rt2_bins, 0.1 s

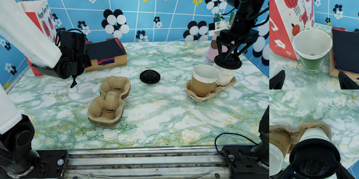R 314 -314 142, -1 0 -100, 41 -91 0, 69. L 384 283 100, 83 43 -35, 45 -89 0, 90. Camera -183 27 427, 75 0 -66, -2 -100 -1

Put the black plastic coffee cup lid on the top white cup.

0 128 128 125 128 130 128 82 128 128 128 128 128 128 15
